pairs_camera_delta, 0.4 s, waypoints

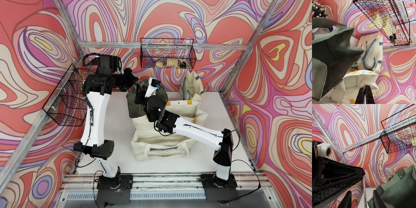R -76 -86 649, -37 -78 51, 79 2 61, 31. L -102 -126 666, 50 -18 85, 67 -55 -51, 2. Camera 886, 1 -63 -78

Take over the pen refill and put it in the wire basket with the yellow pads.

R: position x=-2 y=+1 z=+7 rotation rx=-0.2 ry=+0.8 rz=-1.8 grip=-14 | L: grip=-2
